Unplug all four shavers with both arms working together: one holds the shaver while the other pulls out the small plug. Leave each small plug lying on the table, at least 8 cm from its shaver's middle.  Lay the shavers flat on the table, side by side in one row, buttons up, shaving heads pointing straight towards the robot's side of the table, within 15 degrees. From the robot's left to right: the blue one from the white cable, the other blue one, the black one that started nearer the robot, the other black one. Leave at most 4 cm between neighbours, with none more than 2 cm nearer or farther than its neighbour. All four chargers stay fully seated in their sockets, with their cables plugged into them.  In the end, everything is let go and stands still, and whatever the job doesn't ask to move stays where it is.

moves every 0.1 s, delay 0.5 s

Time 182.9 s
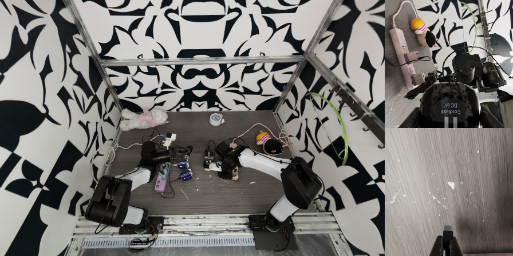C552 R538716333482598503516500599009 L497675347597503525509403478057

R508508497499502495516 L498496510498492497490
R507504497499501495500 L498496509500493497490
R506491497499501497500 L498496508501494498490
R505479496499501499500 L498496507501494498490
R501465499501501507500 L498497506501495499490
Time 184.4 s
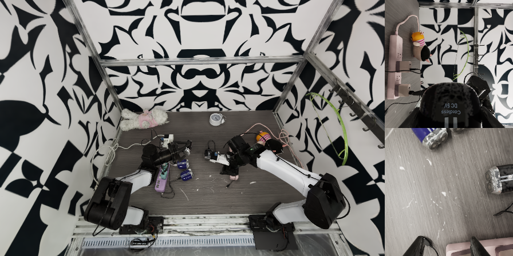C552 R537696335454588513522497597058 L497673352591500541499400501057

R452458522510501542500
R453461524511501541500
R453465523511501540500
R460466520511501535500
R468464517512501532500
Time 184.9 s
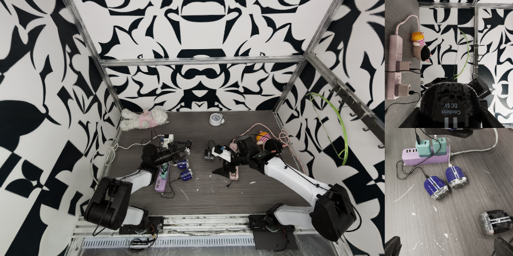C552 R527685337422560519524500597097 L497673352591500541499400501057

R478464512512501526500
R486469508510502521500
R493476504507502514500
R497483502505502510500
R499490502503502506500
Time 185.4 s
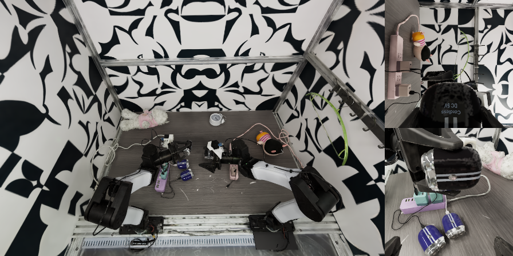C552 R511682345406524524526504597097 L497673352591500541499400502057

R500496502502502504500
R500499502501502502500
R500501502
R500501502
R500501502
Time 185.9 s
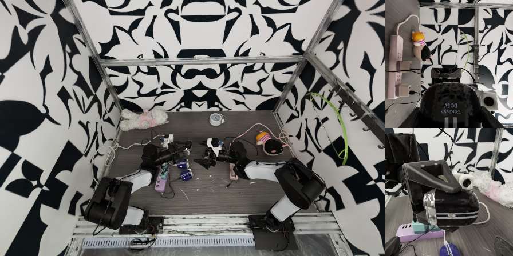C552 R506674347403504524524501597097 L497673352591500541499400502057

hold
hold
hold
hold
hold
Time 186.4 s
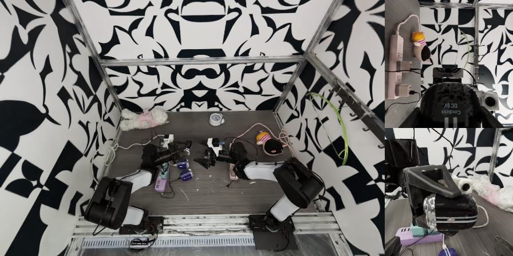C552 R506674347403501525525500597097 L497673352591500541499400502057

R497501501
R493501502
R484500505
R477496509
R474492512
R474492513
R480495512
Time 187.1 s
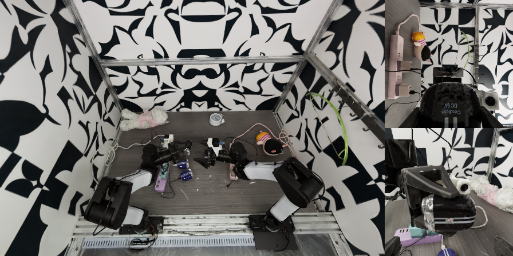C552 R506674348403501526526500597097 L497673352591500541499400502057

R483497510
R489498508
R492497507
R496497505
R497496505
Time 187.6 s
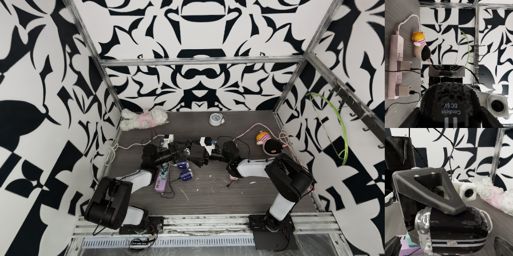C552 R497674350403501525525500597097 L497673352591500541499400502057

R498496504
R498496503
R497496503
R498497503
R499498502
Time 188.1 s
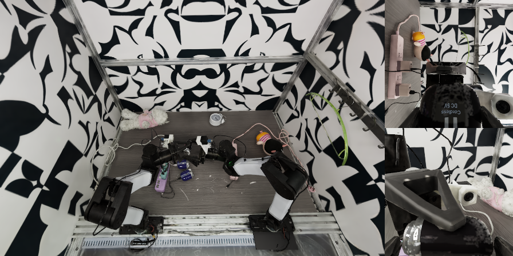C552 R494674351403501526526501597097 L497673352591500541499400502057

hold
hold
hold
R500500500500500500460
R500499500500500500460
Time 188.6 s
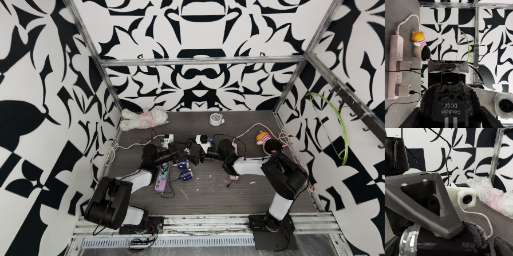C552 R493673352403501526526500597097 L497673352591500541499400502057

R500500500500500500473
R500499501500500500481
R500499501500500500481
R500499501500500500481
L500500500500500500520
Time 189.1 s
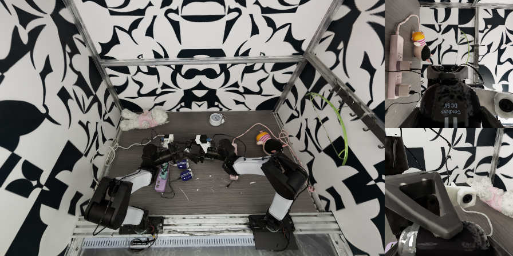C552 R493674352403501526526501597074 L497673352591500541499400502057

L500500500500500500520
L500500499500500500516
R501496500
R500495500
R500494500
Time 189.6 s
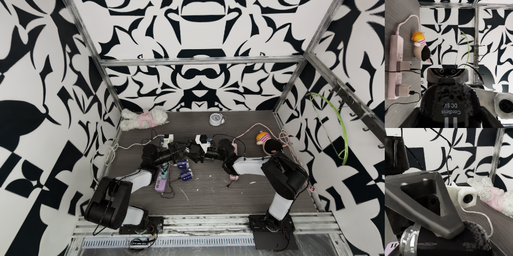C552 R493674352403502526526501597071 L497673352591500541499400502059

R501495499 L495502498
R502495498502500501490 L490502497
R506497493501499497490 L478502495
R510499489500499493490 L468502492
R520502479499498484490 L466501487504503504500
R528505469498496476490 L472500483508507507500
R536515461496495469490 L482501481513513512500
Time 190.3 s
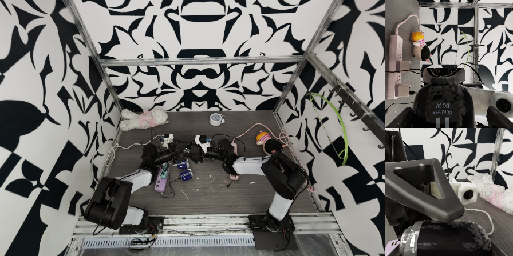C552 R493675352403503526526502597071 L497673352591500541499400501076

R540528457494495463490 L489502480517516516500
R541542454491494458490 L493501481521518519463
R542547453490495456490 L493502479523519520463
R542548452490495455490 L492507476523519520479
R543548448491494455490 L492513473521519521500
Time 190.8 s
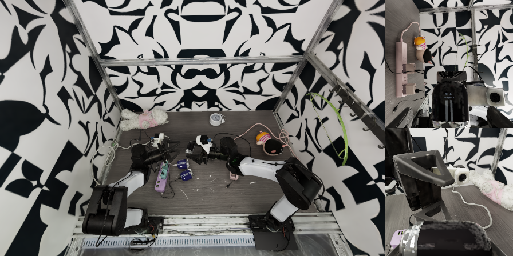C552 R498671347404514525525497597071 L485671351591500541503400494076

R544548448491494456490 L491516470521520522500
R546547450492494456490 L489515467523521523500
R545546452493495457490 L488513464526522524500
R543545455494495457490 L487512462528523526500
R540549459493496457490 L487512462529523527500
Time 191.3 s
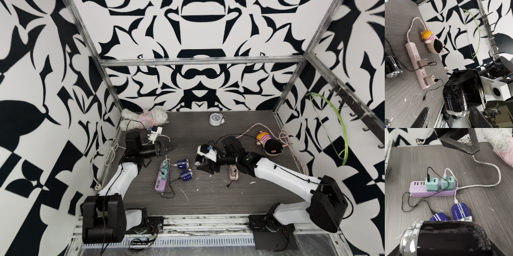C552 R509678334419555519518493598071 L481666349596512527522411460039

R540553462493497456490 L487513462528523527500
R538553467494498459490 L487515464525522525500
R535551470495499463490 L488516468522520523500
R530546477496500473490 L488514472521518522500
R526543482497501480490 L488510476521517521500
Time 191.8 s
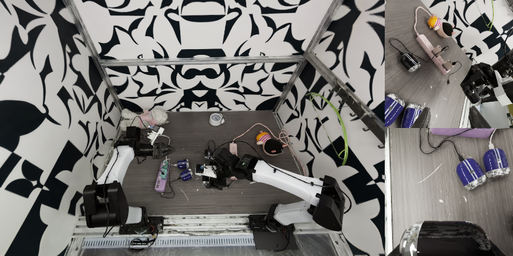C552 R518692317453588509506493600071 L478669345594529516532435431039

R523536488498502487490 L490507479518514518500
R520533490498502491490 L492507482514512515500
R516526492498502493490 L494507484509509512500
R514521493498501494490 L496507485505507509500
R513515493498501495490 L498506486500504505500
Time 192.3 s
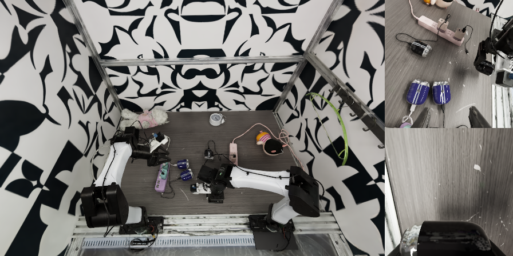C552 R524712306491600502498498600071 L473673337585552510526476406039

R515511492498500494490 L499505487498503503500
R517509491497500493490 L501505488496501502500
R518508490497500493490 L501505488495501501500
R519508489497500492490 L502504488494500500500
R519507489497500492490 L502504487493500500500
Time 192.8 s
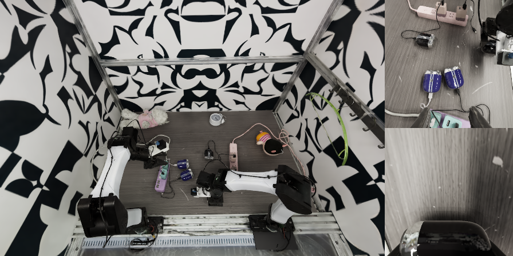C552 R525721306495600503500497600071 L470674335576563514516502401039

R517506491497500493490 L502503489494500500500
R514504493497500494490 L501502491495500500500
R514504494497500495490 L500502494496500499500
R512504494498500495490 L500501496
R511503495498500496490
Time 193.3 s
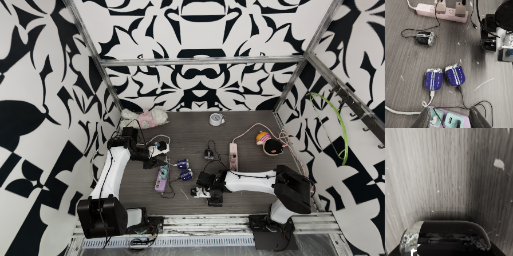C552 R526722305495600503500497600071 L470675335575565514514504401039

R510503496498500496490
R510503496498500496490
R510503496498500496490
R509503496498500496490
R509503496498500497490
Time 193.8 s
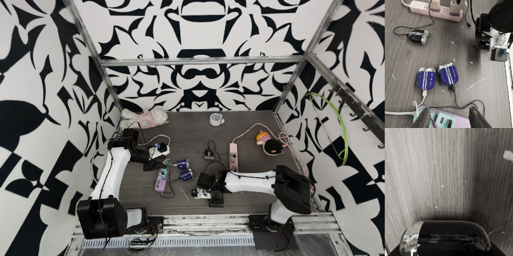C552 R527723305496600502500498600071 L470676332575565510514499401039

R508503497499500497490
R508503497499500497490
R508503497499500497490
R507503497499500497490
R507503497499500497490
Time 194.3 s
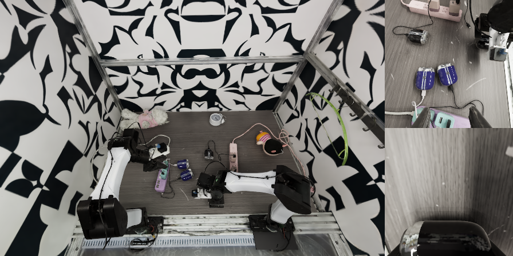C552 R527723304497600502500498600071 L470676332575565510514499401039

R507503497499500497490
R507503497498500497517
R507503497498499497517
R506503497499499498513
R498499501
R492497503501500503500
R492497503501500504500
R492494503501500503500
R492492504501500503500
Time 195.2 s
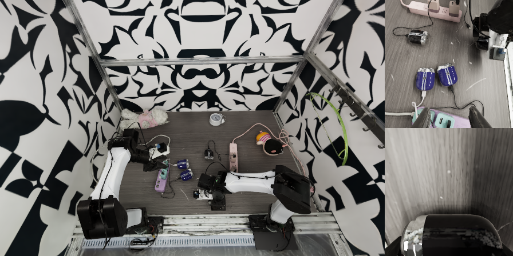C552 R531724303502600500501500600086 L470675332576565510514499401039

R492483504502500503500
R494476503501500503500
R493465504501498504500
R493456506500497506500
R483453517498492513483
R476454525496488518483
R464464536494484524491
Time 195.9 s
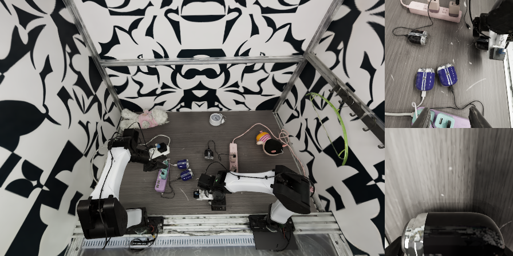C552 R530723303502600500501500600086 L470676332576565510514499401039

R454472540493479528500
R445485542492476531500
R438494544492474533500
R437501539493475533500
R438501536494476534500
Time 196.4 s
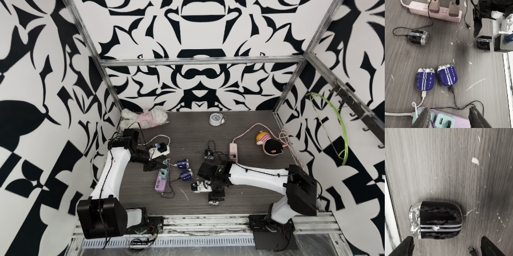C552 R525709310490599500495500600070 L470676332576565510514499401039

R447501526496480529500
R455501519498484524500
R467499510499489517500
R475497507500493513500
R483494504500496510500
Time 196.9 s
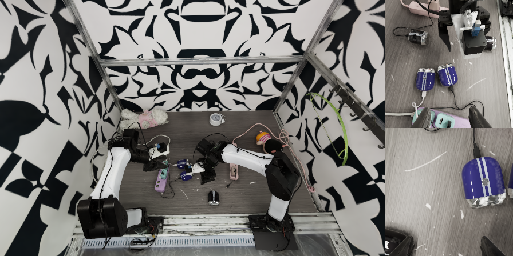C552 R508708329462591485474505596069 L470676332576565510514499401039

R488493503500497508500
R490493503499498507500
R491494503499499506500
R491494503499499505500
R492494503500499505500
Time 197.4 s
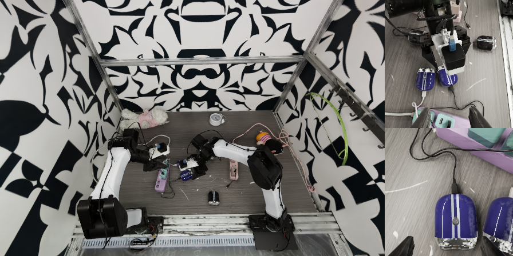C552 R497712335449583476460502592069 L470676332576565510514499401039

R493496502500499504500
R496498501500499503500
R498499501
hold
hold
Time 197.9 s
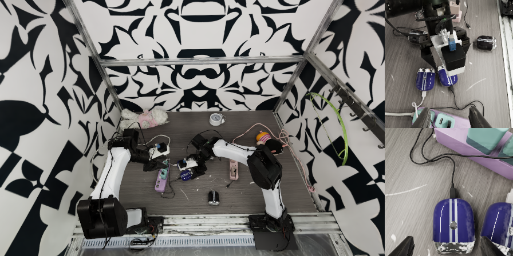C552 R496711336447581475459501591069 L470676332576565510514499401039

hold
hold
R498504500
R496508499500501500500
R494515499
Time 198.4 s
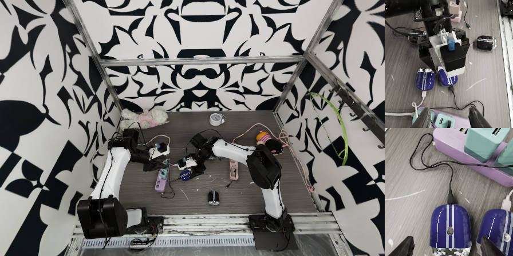C552 R494710336444579474458500591069 L470676332576565510514499401039

R494520500500502499500
R496522498499503498500
R499522496498503498500
R501519495498502498500
R501517496499502498500
R501516496
R502516495499502498500
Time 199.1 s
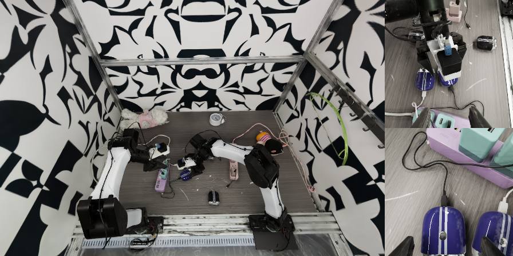C552 R492713337443579476458498591069 L470676332576565510514499401039

R503517495498502497500
R504518496498502497500
R504515496499502497500
R504513496499502497500
R504510496499502496500
